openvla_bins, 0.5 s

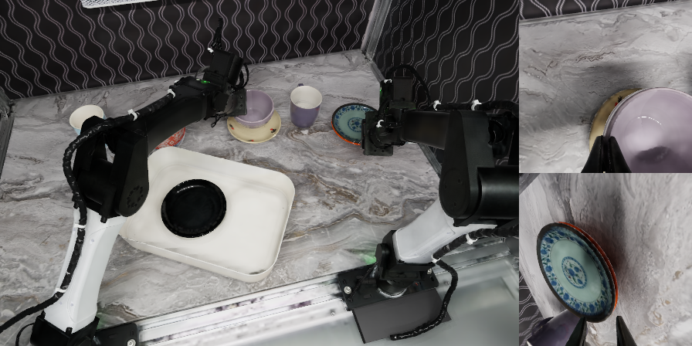R 277 -92 852, 0 -2 100, -3 100 2, 27. L -74 -182 885, 10 -13 99, 99 -2 -11, 7. Camera 723, 0 -55 -84

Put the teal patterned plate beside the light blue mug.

128 128 128 128 128 128 75 129 129 128 128 128 128 0
